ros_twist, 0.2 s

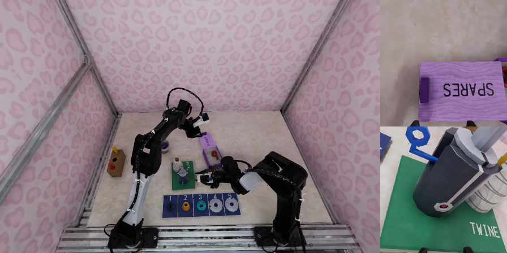R 257 26 42, 18 90 -39, 88 3 48, 29. L 488 11 104, 15 -62 -77, -97 -25 2, 39. Camera -115 61 884, 64 0 -77, -1 -100 -1

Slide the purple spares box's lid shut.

right_twist: {linear: {x: 0.000, y: 0.000, z: 0.000}, angular: {x: 0.00, y: 0.00, z: 0.00}}
right_gripper: {position: 0.030}
left_twist: {linear: {x: 0.024, y: -0.007, z: -0.011}, angular: {x: -0.08, y: -0.01, z: 0.02}}
left_gripper: {position: 0.040}
